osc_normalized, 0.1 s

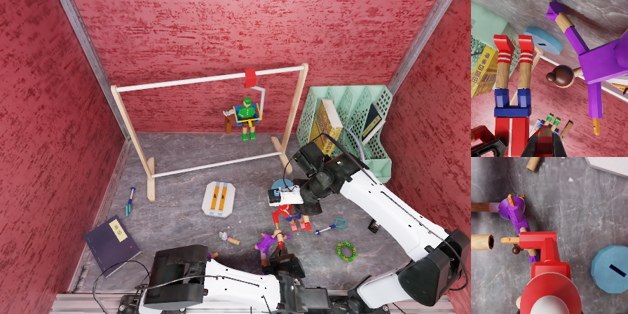R 240 -112 210, 7 30 -95, 99 12 11, 26. L 139 -81 145, 90 -13 -41, -8 88 -47, 12. Camera -119 73 890, 63 -1 -77, 0 -100 2

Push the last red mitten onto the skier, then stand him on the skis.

[0.002, 0.001, 0.002, 0.000, 0.000, 0.000, 1.00, -0.002, -0.001, 0.001, -0.003, 0.003, -0.003, 1.00]
